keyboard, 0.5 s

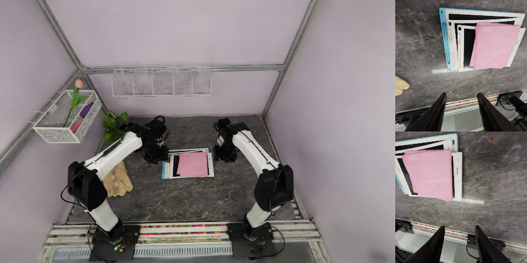R 114 720 401, -19 98 -1, 98 19 5, 53. L -175 720 397, 19 98 0, 98 -19 4, 53. Camera 874, 0 77 64, 100 0 0

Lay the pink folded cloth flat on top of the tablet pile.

-
